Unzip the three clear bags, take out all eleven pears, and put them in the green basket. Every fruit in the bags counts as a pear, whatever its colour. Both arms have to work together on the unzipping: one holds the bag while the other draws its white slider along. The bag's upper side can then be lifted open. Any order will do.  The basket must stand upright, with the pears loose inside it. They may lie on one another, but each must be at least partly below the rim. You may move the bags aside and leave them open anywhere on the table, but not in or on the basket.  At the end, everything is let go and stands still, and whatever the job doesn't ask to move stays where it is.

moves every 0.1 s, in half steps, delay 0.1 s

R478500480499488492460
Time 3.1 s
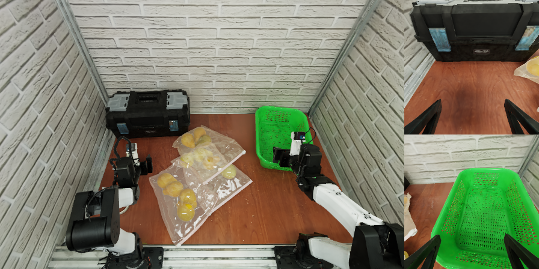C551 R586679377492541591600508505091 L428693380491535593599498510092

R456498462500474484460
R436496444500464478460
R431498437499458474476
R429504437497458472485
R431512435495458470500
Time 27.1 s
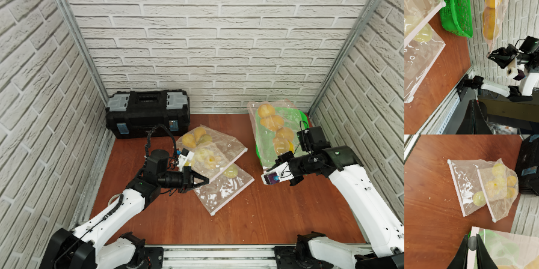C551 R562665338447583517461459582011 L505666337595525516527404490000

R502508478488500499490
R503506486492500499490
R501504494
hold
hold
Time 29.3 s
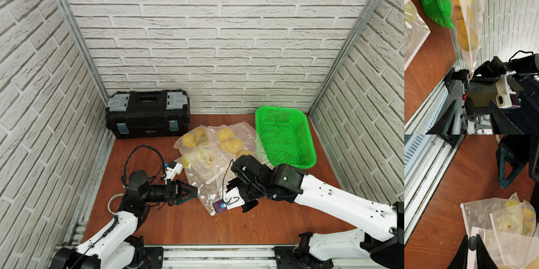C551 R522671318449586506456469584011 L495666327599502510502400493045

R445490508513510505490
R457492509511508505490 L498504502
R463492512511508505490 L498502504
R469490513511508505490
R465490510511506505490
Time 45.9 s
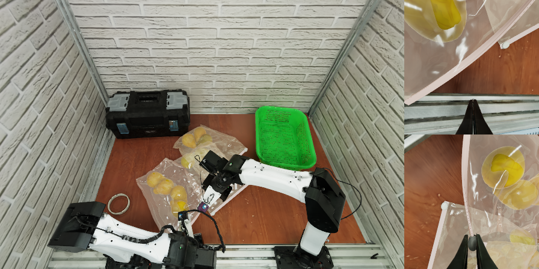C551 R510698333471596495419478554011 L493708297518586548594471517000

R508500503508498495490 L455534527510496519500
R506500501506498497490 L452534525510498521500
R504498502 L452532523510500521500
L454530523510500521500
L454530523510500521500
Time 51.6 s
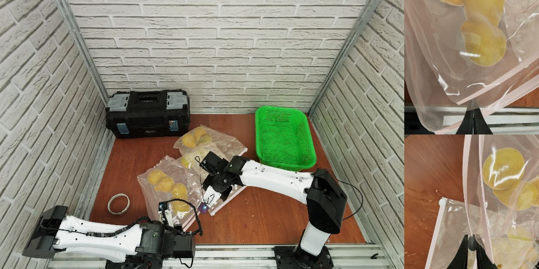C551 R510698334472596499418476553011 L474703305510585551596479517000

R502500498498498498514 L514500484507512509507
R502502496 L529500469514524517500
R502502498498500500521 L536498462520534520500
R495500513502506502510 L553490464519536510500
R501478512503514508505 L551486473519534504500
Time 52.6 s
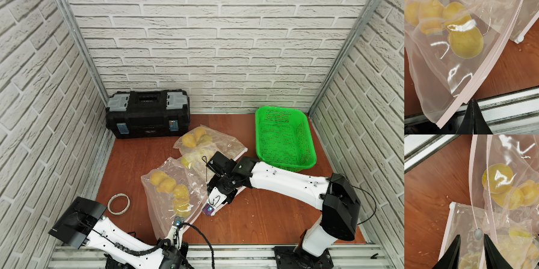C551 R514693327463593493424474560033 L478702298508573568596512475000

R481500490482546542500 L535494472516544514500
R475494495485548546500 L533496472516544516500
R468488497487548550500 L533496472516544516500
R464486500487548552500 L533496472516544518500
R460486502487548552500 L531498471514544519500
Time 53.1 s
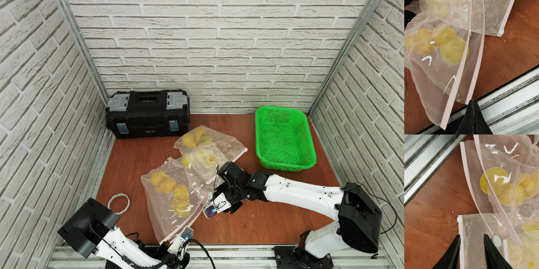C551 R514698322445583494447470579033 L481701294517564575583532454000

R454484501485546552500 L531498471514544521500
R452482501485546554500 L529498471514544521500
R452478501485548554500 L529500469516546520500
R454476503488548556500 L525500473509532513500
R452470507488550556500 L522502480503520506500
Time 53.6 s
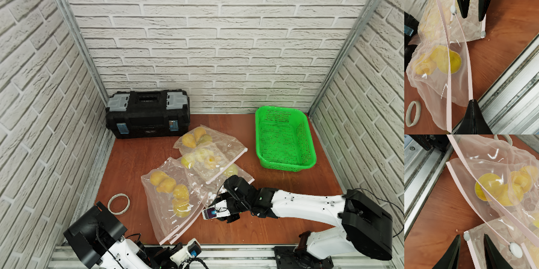C551 R510702316430571499470472591033 L483700291526558577563550441000

R455468513490554557500 L518504484496508500500
R457464515490554557500 L518506484494506497500
R459466514488556558500 L518506482491504495500
R461468516486556558500 L518506482491504495500
R463468516486556558500 L516506482491502495500
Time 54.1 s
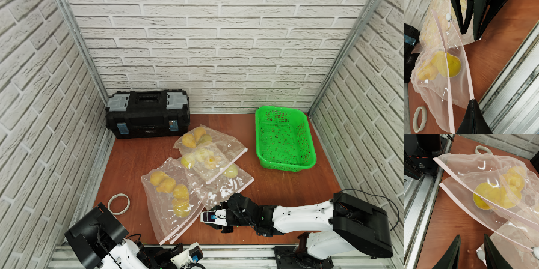C551 R504705310416554511499479598033 L484700290529557577557554439000

R468464517486558560500 L514506484491500495500
R470458519487558564500 L509506489493500495500
R474454521485560566500 L503506494
R471450527487558564500 L500504498
R469444535487556564500 L498504500
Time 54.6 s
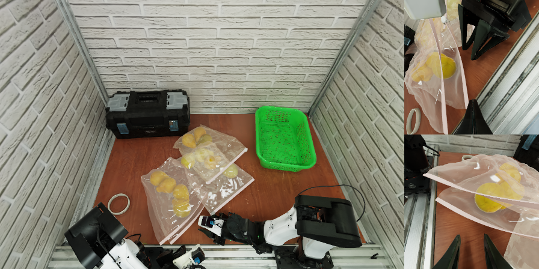C551 R498710306412539528526490596033 L486701288531558575559550437000

R458438559491544553500 L496502500
R446432580495534545500 L496502500
R438416577496524537500 L494502503
R442416564497518524500 L494502503
R451418531495510513500 L494502503
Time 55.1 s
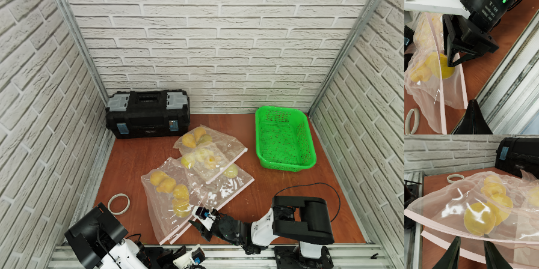C551 R487702315412524541542498591033 L486701288531558575559550436000

R459414510494508505500 L496502502
R462408504494508503500 L496502502
R462412500492508501500 L496500502
R464422506494510501500 L496500502
R465428514496512502500
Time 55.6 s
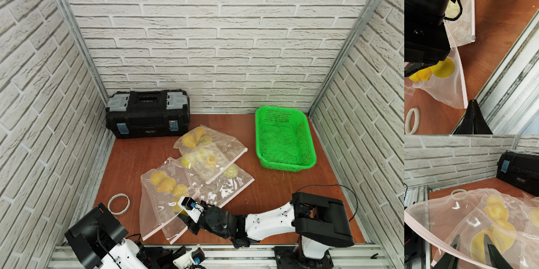C551 R476686314411526538540500592033 L486701288531559575559550436000

R464426520499512508500
R461418526501512514500
R457414533504512520500
R454414537506512521500
R451424547506512517500
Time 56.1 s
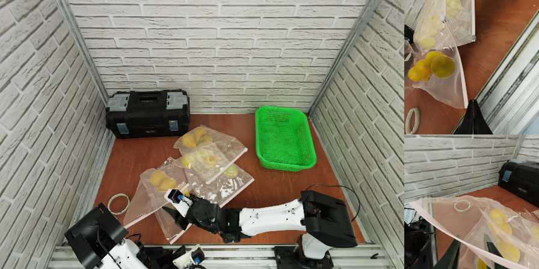C551 R467672315410522539540501592033 L486701288531559575559550436000

R449434554505512514500
R450436560503512512500
R450438563503510512500
R451444565503508512500
R451450567503508510500
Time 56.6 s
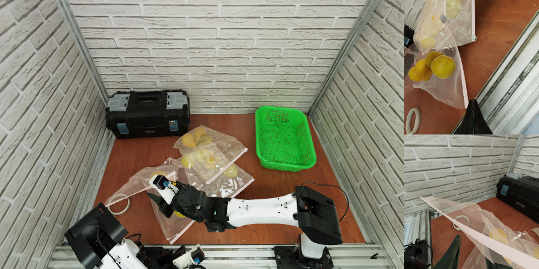C551 R455661323410516541542501591033 L486701288531559575559550437000

R451456571503506508500
R451458573501506508500
R470470555501506508500
R473478553501506506500
R477484553501506506500
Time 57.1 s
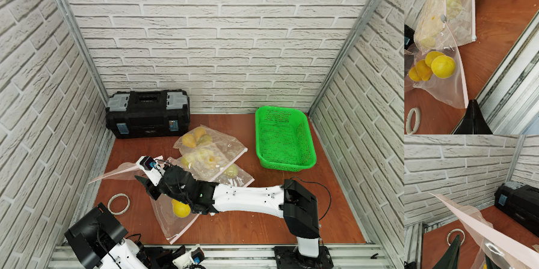C551 R447655333411515542543501590033 L486701288531559575559550437000

R472480557501506508500
R483482546501506508500
R486484544501508508500
R488484539501506508500
R484480540501506510500
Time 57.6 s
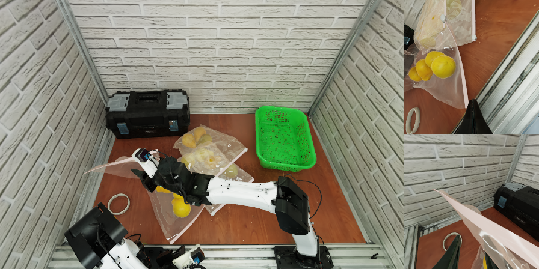C551 R442653339410516541542501591033 L486701288531559575559550437000

R488484539501508508500
R490484539501508508500
R490484537503508508500
R490484537503508510500
R492486537503508510500
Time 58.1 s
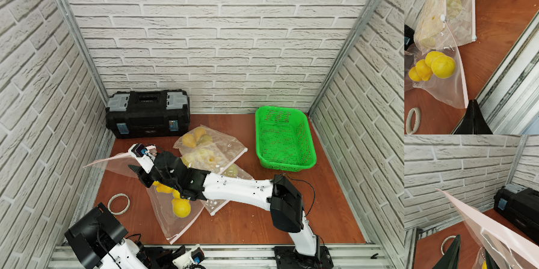C551 R440652342410516541542500591033 L486701288531559575559550437000

R495488533501508510500
R499486528501508510500
R499484524501508510500
R498484522501508510500
R498484522503508512500
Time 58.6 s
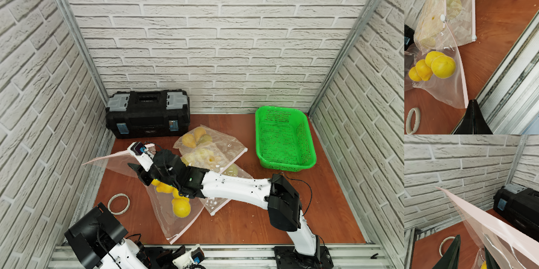C551 R439653343410517541542500591033 L486701288531559575559550437000

R498486522503508512500
R500486520503508512500
R500484516501506510500
R501482512501506508500
R501486508501504506500
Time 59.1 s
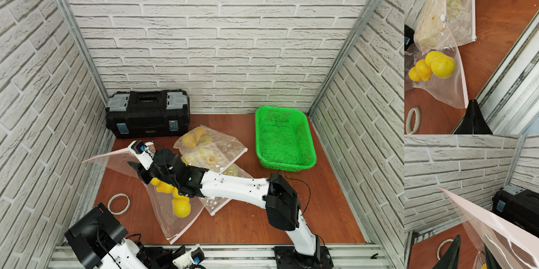C551 R439652345411515542543501590033 L486701288531559575559550437000

R500492504
hold
hold
hold
hold
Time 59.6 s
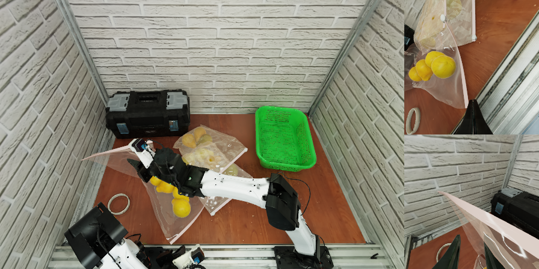C551 R439651346411512544545501589033 L486701288531559575559550437000

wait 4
R518512480497500494500
R536524460495500488500
R555534444492502485500
R565514433495502486500
R565488425495502492500
R567482427497502492500
R568498435495504490500
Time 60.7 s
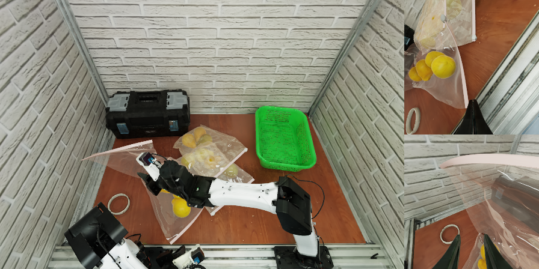C551 R448660337413524544546501589033 L486701288531559575559550437000

R570518438495504486500
R571534444492504483537
R571542446492504479537
R571544452487506471520
R572546454484508463500
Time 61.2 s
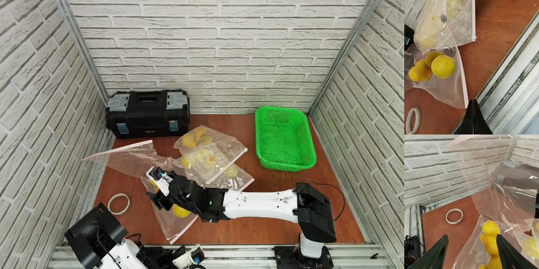C551 R459667326418535544547500588070 L486701288531559575559550437000

R574554458482508458500
R576564462481508454500
R577568466481508452500
R575564470481508454500
R558536476487506467500
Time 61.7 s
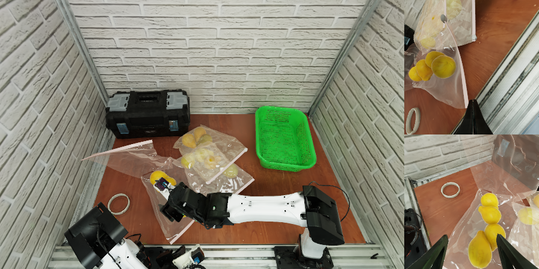C551 R470680320432560542551497586070 L486701288531559575559550437000

R552536478487506469500
R548538479487504471500
R546542477489504469500
R538536480491502475500
R534538478492502477500
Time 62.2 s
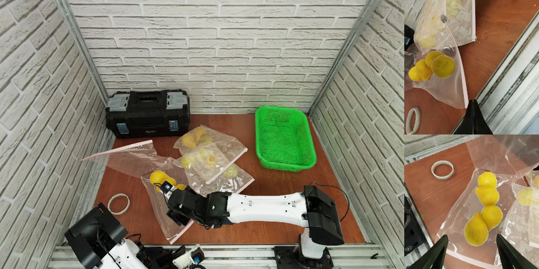C551 R476686318444572540553495584070 L486701288531559575559550437000

R532532481492500479500
R530528481492500481500
R526524483492500483500
R524522481492500483500
R524520481492500483500
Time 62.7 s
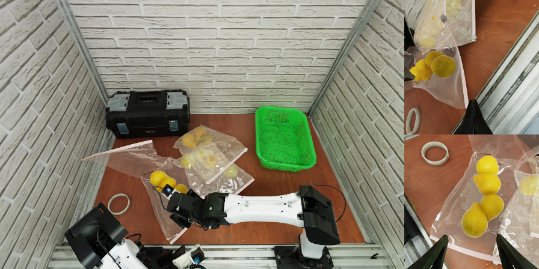C551 R480690317451578539555493583070 L486701288531559575559550437000

R524522481492498485500
R524522481492498485500
R520518482495498486500
R518516482495498488500
R514510484495496490500
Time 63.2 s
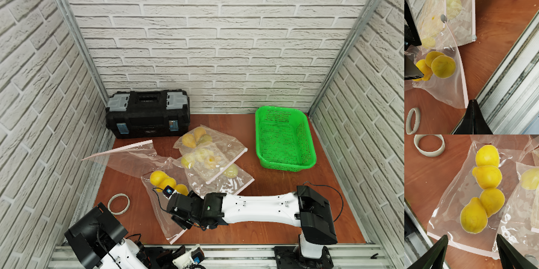C551 R482693317455581538555492583070 L486701288531559575559550437000

R512504485497496492500
R512504485497496494500
R510504485497496494500
R511502487497496494500
R509500491
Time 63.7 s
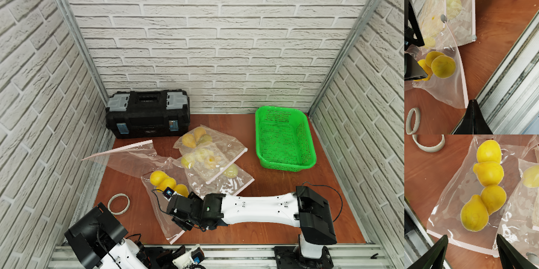C551 R482693315456582536554492584070 L486701288531559575559550437000

R506498495
R502496498
R500494500
R498494500
R498494500
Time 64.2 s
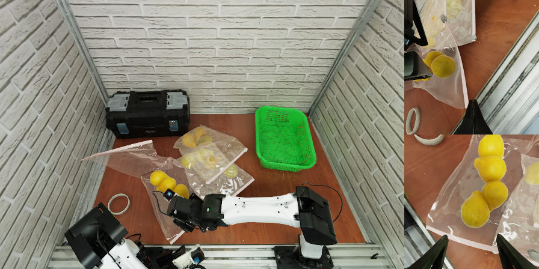C551 R483694315458584535554491584070 L486701288531559575559550437000

R498494500
R498494502
R498494502
R498494502
R498494500
R493518511504506498513
R488542519509512493513
R481564530511516489507
R480588538510518485500
R482594542509514487500
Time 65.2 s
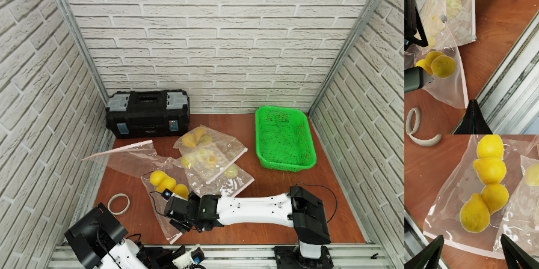C551 R481699317462584539556487582082 L486701288531559575559550437000

R484584544507512493500
R484566542506508499500
R484558542506508501500
R491544531506506499500
R496536523504504498500
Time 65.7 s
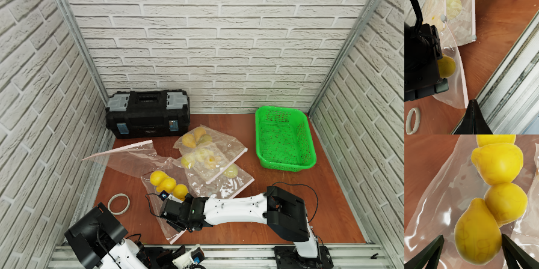C551 R477710321464584541558486580082 L486701288531559575559550437000

R502528516504504496495
R503526514504504496495
R505526514504504496492
R505526514504504496492
R507524511504504496492
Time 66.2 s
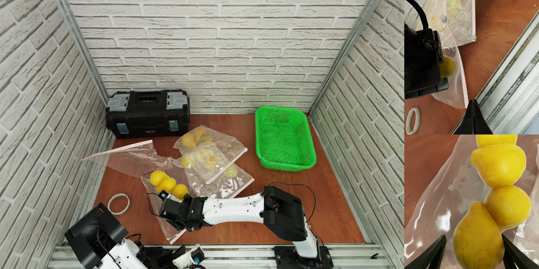C551 R477711322464583542558485580072 L486701288531559575559550437000

R507518507502502496492
R504510504502500498492
R504506500500500498494
R504506500
R506506499
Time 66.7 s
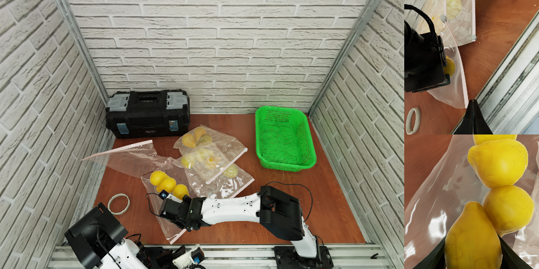C551 R477713323465583543559484579061 L486701288531559575559550437000

R506506499
R506504499
R506504499
R506504499
R504504498500500498495
R504504498500500498495
R504504498500500498492
R504502498500500498492
R504502498500500498492
